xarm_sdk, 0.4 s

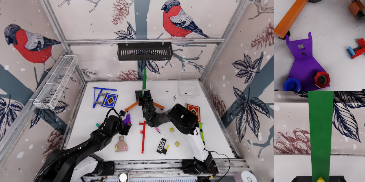R 464 5 153, 100 5 4, 5 -100 -1, 40. L 259 146 82, 64 -44 -62, -52 -85 7, 80. Camera -126 65 876, 65 -1 -76, -2 -100 -1
right.set_servo_cartesian([463.7, 4.7, 153.2, -8.1, -87.5, -169.0])
right.set_gripper_position(381)
left.set_servo_cartesian([258.7, 145.6, 81.8, 173.7, -51.1, -26.4])
left.set_gripper_position(755)

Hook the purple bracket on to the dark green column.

right.set_servo_cartesian([462.1, 3.8, 155.9, -5.5, -87.3, -171.8])
right.set_gripper_position(386)
left.set_servo_cartesian([243.6, 161.5, 71.8, 177.6, -52.1, -20.3])
left.set_gripper_position(845)
